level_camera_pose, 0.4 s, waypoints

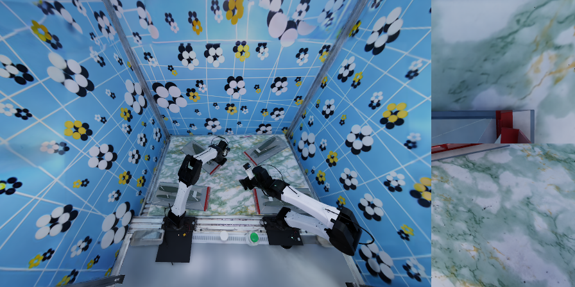R 165 782 371, -41 70 59, 83 1 56, 90. L 9 892 558, 16 96 22, 74 4 -68, 0. Camera 915, -3 76 65, 100 4 0
R541695343459570559583501556090 L502723390516596522574504432000

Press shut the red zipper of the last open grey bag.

L500727393512596526576508436000
